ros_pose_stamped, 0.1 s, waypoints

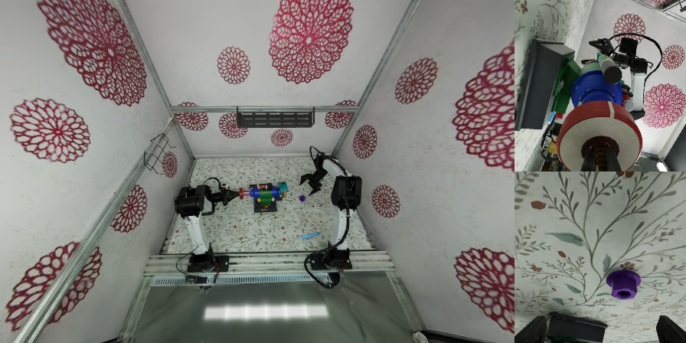R 398 -259 67, -12 37 -92, -87 -49 -9, 83. L 344 178 105, 17 -98 1, 34 7 94, 7. Camera -137 65 878, 65 -1 -76, -2 -100 0
right_pose: {position: {x: 0.3978, y: -0.2589, z: 0.0675}, orientation: {x: -0.851, y: 0.486, z: 0.147, w: 0.136}}
right_gripper: {position: 0.0833}
left_pose: {position: {x: 0.3442, y: 0.1785, z: 0.1049}, orientation: {x: 0.680, y: 0.183, z: -0.062, w: 0.707}}
left_gripper: {position: 0.0068}

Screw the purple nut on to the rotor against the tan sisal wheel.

right_pose: {position: {x: 0.3811, y: -0.2630, z: 0.0658}, orientation: {x: -0.845, y: 0.493, z: 0.180, w: 0.105}}
right_gripper: {position: 0.0826}
left_pose: {position: {x: 0.3440, y: 0.1789, z: 0.1041}, orientation: {x: 0.681, y: 0.184, z: -0.063, w: 0.706}}
left_gripper: {position: 0.0000}
